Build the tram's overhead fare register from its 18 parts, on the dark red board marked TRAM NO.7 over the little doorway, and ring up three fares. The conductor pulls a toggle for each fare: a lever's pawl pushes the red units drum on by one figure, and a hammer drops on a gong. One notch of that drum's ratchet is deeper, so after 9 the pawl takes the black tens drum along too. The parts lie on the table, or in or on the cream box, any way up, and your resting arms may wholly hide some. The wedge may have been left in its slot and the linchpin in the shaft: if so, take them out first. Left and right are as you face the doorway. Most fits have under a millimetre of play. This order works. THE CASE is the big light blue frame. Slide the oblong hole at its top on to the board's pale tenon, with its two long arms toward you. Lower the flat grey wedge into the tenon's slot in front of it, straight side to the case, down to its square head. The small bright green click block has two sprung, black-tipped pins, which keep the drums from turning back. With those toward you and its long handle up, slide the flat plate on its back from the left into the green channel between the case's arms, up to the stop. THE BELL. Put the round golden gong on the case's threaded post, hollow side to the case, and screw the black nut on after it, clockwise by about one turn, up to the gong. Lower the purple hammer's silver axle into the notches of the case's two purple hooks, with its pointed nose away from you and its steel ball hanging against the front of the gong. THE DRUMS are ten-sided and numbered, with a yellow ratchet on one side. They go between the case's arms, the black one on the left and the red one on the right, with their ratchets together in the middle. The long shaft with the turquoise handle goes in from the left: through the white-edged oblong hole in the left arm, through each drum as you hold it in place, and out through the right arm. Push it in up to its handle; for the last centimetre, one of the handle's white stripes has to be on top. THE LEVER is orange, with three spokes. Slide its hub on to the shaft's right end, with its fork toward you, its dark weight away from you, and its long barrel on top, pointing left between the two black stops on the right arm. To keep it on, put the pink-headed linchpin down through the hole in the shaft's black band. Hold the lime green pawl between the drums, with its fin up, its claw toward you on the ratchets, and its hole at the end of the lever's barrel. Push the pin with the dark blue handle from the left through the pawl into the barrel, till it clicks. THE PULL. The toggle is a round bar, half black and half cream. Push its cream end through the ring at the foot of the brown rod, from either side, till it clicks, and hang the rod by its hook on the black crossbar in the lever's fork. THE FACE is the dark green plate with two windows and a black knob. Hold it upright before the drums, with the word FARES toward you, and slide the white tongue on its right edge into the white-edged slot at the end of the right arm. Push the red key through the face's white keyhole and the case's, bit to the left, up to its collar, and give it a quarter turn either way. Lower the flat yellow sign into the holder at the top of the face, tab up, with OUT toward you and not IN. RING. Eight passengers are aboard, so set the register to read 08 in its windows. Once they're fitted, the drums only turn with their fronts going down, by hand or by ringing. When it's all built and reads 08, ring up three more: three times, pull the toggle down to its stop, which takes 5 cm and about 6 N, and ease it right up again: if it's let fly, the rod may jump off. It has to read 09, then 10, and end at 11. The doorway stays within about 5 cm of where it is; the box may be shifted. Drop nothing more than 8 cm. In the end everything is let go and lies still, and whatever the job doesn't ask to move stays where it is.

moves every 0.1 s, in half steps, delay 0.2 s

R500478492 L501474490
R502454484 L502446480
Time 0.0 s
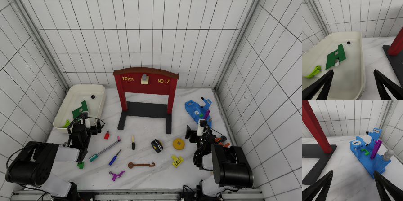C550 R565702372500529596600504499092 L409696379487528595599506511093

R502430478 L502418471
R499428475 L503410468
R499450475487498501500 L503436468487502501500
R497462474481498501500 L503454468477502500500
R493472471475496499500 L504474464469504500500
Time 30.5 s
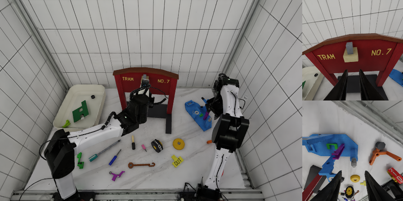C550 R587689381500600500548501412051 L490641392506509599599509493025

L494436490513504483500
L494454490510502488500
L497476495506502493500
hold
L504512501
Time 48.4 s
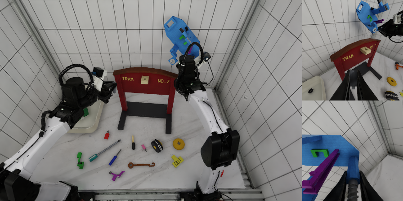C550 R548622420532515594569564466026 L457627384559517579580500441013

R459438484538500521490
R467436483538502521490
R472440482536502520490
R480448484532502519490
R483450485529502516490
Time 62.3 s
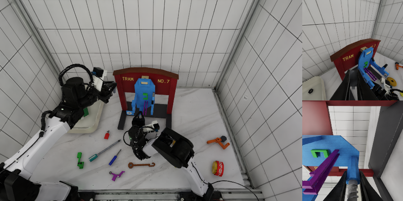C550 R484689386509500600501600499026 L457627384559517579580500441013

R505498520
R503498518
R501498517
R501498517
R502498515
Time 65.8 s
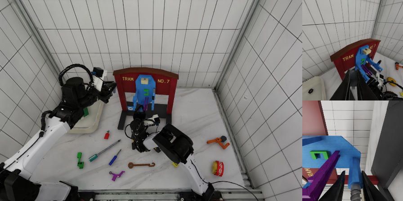C550 R485688396509500600500600500035 L457627384559517579580500441013

hold
hold
hold
hold
hold
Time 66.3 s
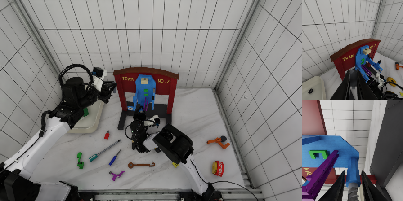C550 R485689395509501600501600499035 L457627384559517579580500441013

hold
R496496484
R494496469
R493494459
R498486456
R500490456
R500490454
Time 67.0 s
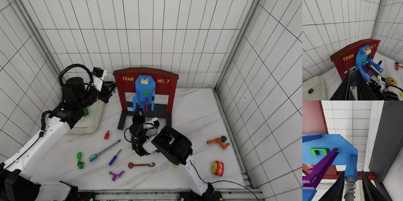C550 R483690391508500600500600500035 L457627384559517579580500441013

R500488454
R502490455
R500486454
R500484454
R493466459498498493500
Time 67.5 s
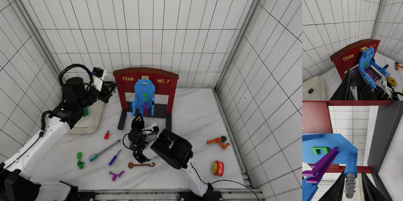C550 R482690382507500600500600500035 L457627384559517579580500441013

R488438468498498491500
R486408484499496489500
R487398494500494485500
R489406503497494481500
R489414509496492478500
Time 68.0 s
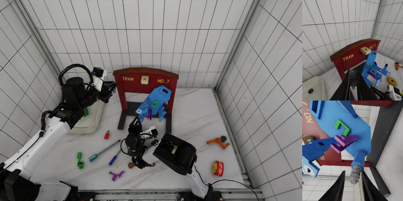C550 R480687374504502600506600498035 L457627384559517579580500441013

R489420509494490476500
R492422508494488476500
R494422507494488476500
R498420508494488476500
R504418509494488476500
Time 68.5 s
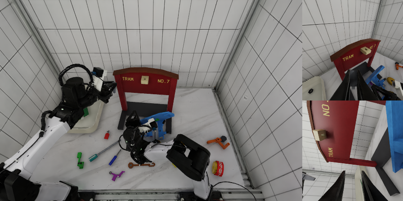C550 R478671374499503600518598497035 L457627384559517579580500441013

R508418508494488476500
R512418508495486474500
R517416507495484474500
R525408507494482469500
R531402507495480465500
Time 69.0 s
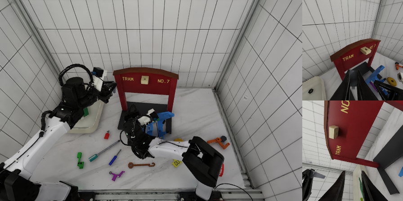C550 R478659375493506600532595496035 L457627384559517579580500441013

R526422505495484474500
R531426502495482472500
R537430502493478465500
R535440501494482469500
R542428497495480472500 L525484509504492501490
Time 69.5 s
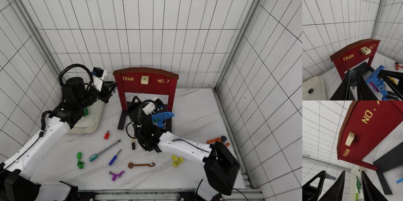C550 R483646376485511598548588498035 L457627384559517579580500441013

R543432493495476472500 L550470516506484500490
R539446494495478474500 L553466517508482500490
R544448491497478474500 L554452521511476499490
R541452488497476472500 L546442529514468496490
R541454488497476474500 L542436535514466494490
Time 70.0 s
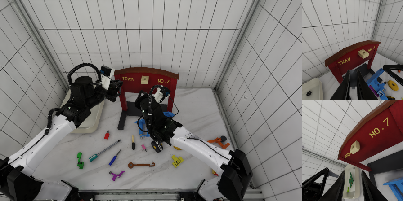C550 R490637377477517596562579500035 L463625385556517581582502442013

R545454488499472475500 L549438532515462492490
R546456486499468473500 L546440536515458492490
R538462484500470477500 L537446531513460491490
R533470484501466475500 L537456531513458489490
R532478482502460471500 L537466531514454485490
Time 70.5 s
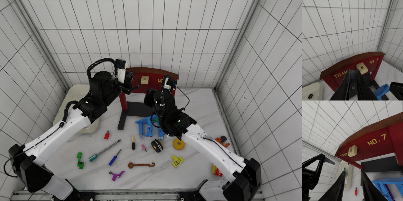C550 R500634378468526591575566507035 L477616391541509591591506459013

R533494486502456469500 L543480524513454483490
R529500485504450470500 L547496519511456482490
R515512483507446475500 L530514521509462484490
R506524485509444475500 L516520525509468484490
R496540484510448480500 L500520531508478488490
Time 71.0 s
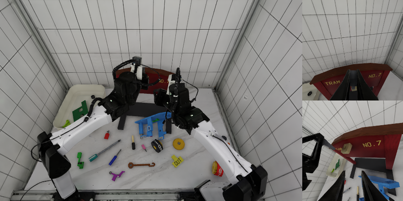C550 R507636379458536583583552520035 L488614395522501598598504478013

R491548487509452484500 L495514534507486490490
R489530489509464490500 L494504523507492491490
R487518494512470495500 L494496515504494493490
R488510497513474499500 L496494507504496495490
R492512500513478499500 L501498504
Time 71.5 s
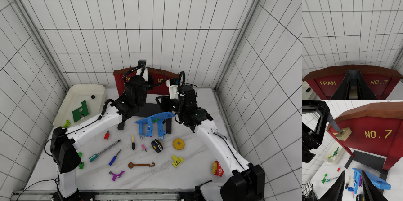C550 R509648378443543570581541542035 L491619400509497600600500491013

R495506503510484501500 L503500505
R496502501510486501500 L503502505
R496496501510488503500 L503502503
R498498501508490502500
R498500501508490502500 L500496500
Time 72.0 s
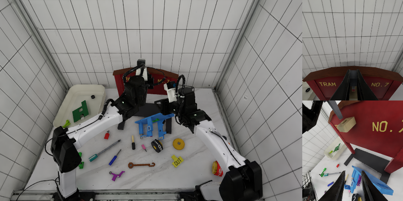C550 R507654378436543563577536553035 L490619401508496600600499492013

R499502502508492502500 L500496500
R499502502505492504500
R501494502505494504500
R501488504505496504500
R501484502505498504500
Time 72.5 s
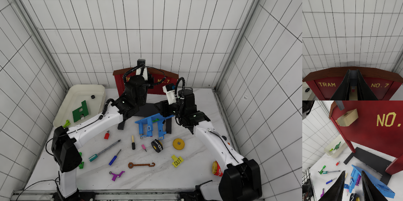C550 R507657377434543561575535557035 L490619401507495600600498493013

R501484502505498505500
R501486502505498505500
R501486502505498505500
R501488502
R502490501
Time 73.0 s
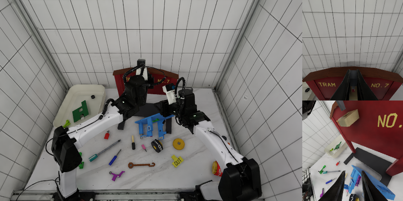C550 R507657378432542561574534558035 L490619401507495600600498493013

R501494498
R501496498
hold
hold
hold
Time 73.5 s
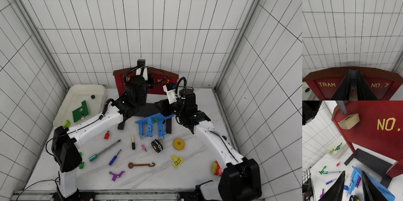C550 R507655378431540561573535559035 L490619401507495600600498493013

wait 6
L500504500
L500508500
L499510502501500502490
L499514502504500501490
L499516502
L499518502
L498510501
L498508501
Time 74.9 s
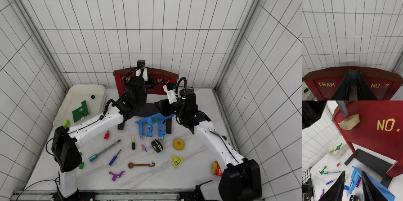C550 R507655378431540561573535559035 L491619401507494600600497493013

L498510501
L498512501
L498508501
hold
L498496499
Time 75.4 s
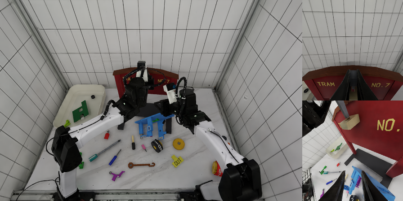C550 R507655378431540561573535559035 L491621401507494600600498493013

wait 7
L505498497
L508498494
L508500494
L508500494
L507502496
L507502498
L507504498
L507504498
L507506498
L507506498
L507508498
L507510498
L507512498
L506512500
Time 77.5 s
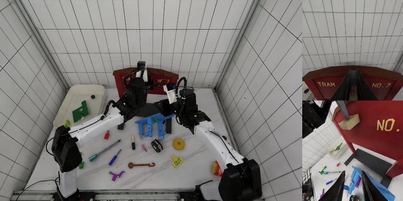C550 R507655378431540561573535559035 L490621402507493600600498493013

L504512499
L504512499
L504516499500496500490
L504516499
L505512497
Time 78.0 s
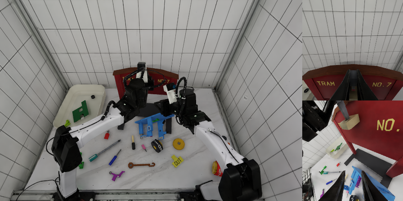C550 R507655378431540561573535559035 L490622402507494600600498493013

L506512500
L506512500
L506512500
L506512500
L506512500
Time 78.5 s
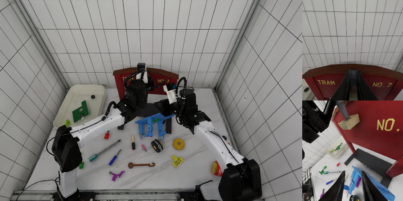C550 R507655378431540561573535559035 L490622401505493600600497495013

L506510500
L506508500
L504504499
hold
hold
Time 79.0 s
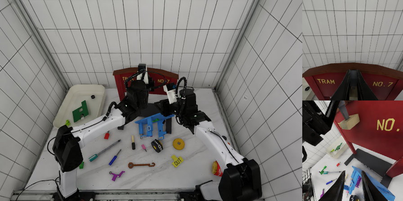C550 R507655378431540561573535559035 L490623401504493600600498496013

hold
L499514504498500501490
L497528510497498503490
L499540510496498505490
L501544511496500507490
L501540511
L500536508
L500536508
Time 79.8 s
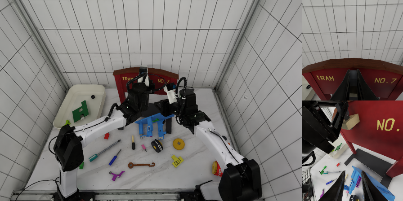C550 R507655378431540561573535559035 L491629402503495600600500497013

L500538506
L502538507495500505490
L502538509492500506490
L502538509492500508490
L500522506495500505490
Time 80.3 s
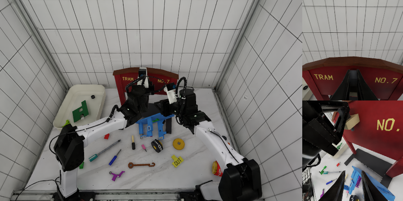C550 R507655378431540561573535559035 L490630402504492600600497496013

L497506503498500501490
L497508503
L497508503
L497508503
L499508504
L497508503
L499508504
L499508504
L499508502
L501508502
L502508501
L502508501
L502508501
L502508501
L502506501
L502508501498502501514
L502506501499502502509
L502504501500502500507
L502504501
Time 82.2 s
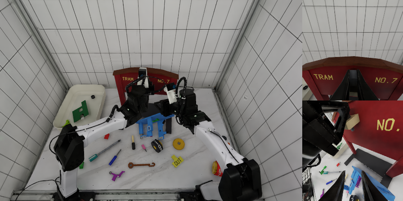C550 R507655378431540561573535559035 L490630402504492600600497496019

hold
L500504500
hold
hold
hold
hold
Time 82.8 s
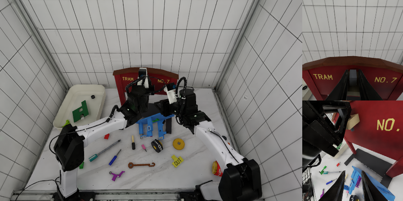C550 R507655378431540561573535559035 L491630402504492600600497496022

hold
hold
L502500484
L503498468498500501500
L500500456
L497500451
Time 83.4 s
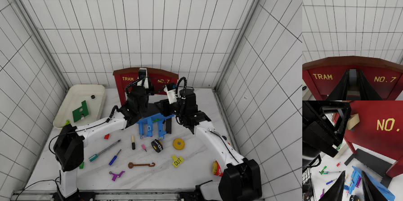C550 R507655378431540561573535559035 L491631401505492600600497495022

L494496448
L489492449501494496500
L492492446498500491500
L491474442500506484500
L487442442502512471500
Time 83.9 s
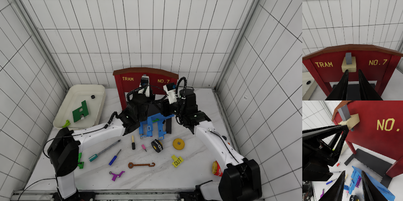C550 R507655378431540561573535559035 L493640393509500600599505491022

L488426447502516463500
L489436457495518459500
L491458464490520460500
L493482467482522462500
L495496467477524463500
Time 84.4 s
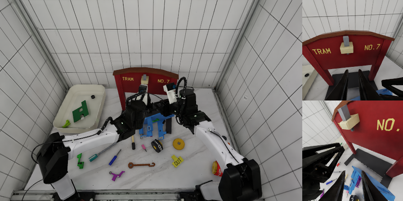C550 R507655378431540561573535559035 L492646385519511598598501481022

L490500468472522459500
L487502472470520458500
L490504470468516458500
L495506472468514458500
L499506475466512459500
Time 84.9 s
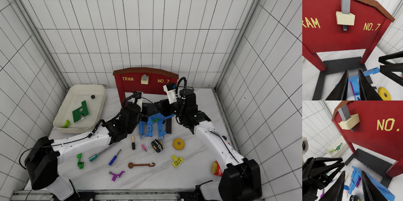C550 R507655378431540561573535559035 L491658378533531589594486470022

L498506477466508459500
L500502479466506459500
L502498478468504460500
L507472490482500466500
L510466494486498467500
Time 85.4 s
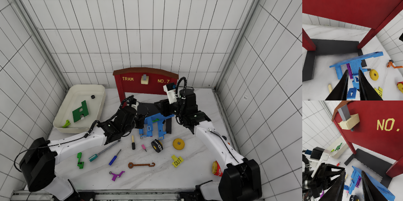C550 R507655378431540561573535559035 L487677371545555570589463473022

L513460499488498468500
L511456505493496471500
L510460509495496474500
L512460510496496476500
L511460513498494477500
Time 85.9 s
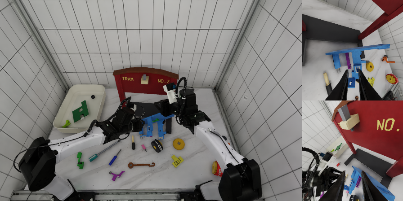C550 R507655378431540561573535559035 L487684366550564558585451482022

L512462516500494479500
L512462518502494480500
L513464520503494482500
L513462522507494483500
L513466522506494485500
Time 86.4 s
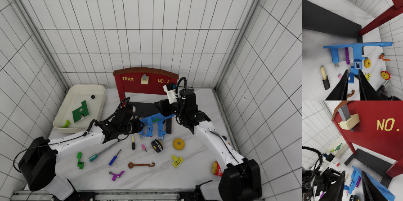C550 R507655378431540561573535559035 L486686364554568550582444489022

L512468524504494485500
L511468526506494485500
L513464528508494486500
L515458529512496487500
L515454529516496488500
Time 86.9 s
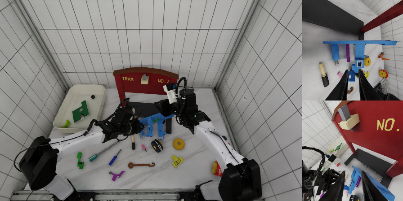C550 R507655378431540561573535559035 L486689362555570546581441494022

L514452531518496488500
L514452533518494488500
L514452533518494488500
L514452533518494488500
L515454529515496490500
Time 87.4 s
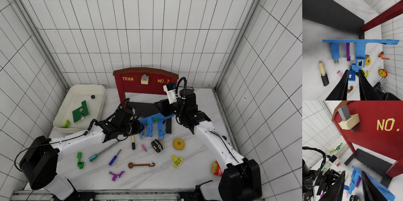C550 R507655378431540561573535559035 L486689362555571544580441495022

L511460526515496492500
L507470519510496494500
L501486511505498497500
L499496504
hold
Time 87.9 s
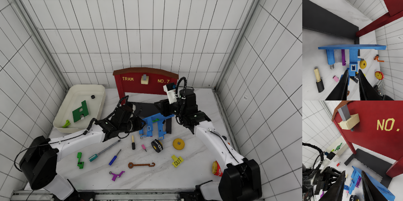C550 R507655378431540561573535559035 L488684365558565550577437492022

hold
hold
hold
L505508504500500500521
L511514511500502500521
L518520517502502501512
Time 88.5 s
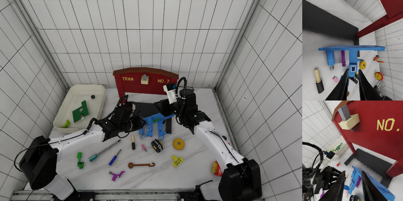C550 R507655378431540561573535559035 L488683366558564550577437492026

L521524522
L522524519
L525522515
L525520515
L527520514
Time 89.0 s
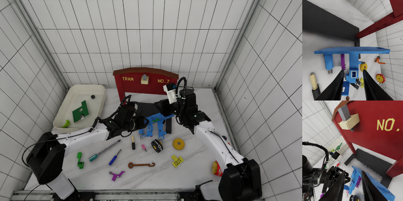C550 R507655378431540561573535559035 L491687369558565550577437492042

L525520515
L523520513
L521516508
L519516505
L520514503
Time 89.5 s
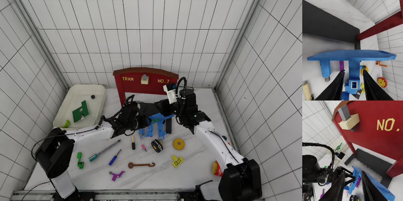C550 R507655378431540561573535559035 L494690373557564551577437492042

L520516503
L518516501
L518518501
L518518501
L517514499
